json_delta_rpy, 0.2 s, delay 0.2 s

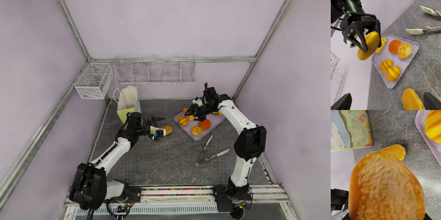R 394 -90 216, 9 71 -70, -3 -70 -72, 59. L 309 73 233, 35 -88 -32, -67 0 -75, 91. Camera -114 68 900, 64 -1 -77, -2 -100 0

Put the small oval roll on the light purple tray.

{"right": {"position": {"x": 17.8, "y": -13.5, "z": -12.6}, "rotation": {"roll": -4.7, "pitch": -2.4, "yaw": 0.6}, "grip": 0.56}, "left": {"position": {"x": 6.0, "y": 1.3, "z": -8.9}, "rotation": {"roll": 3.5, "pitch": 3.7, "yaw": 3.1}}}
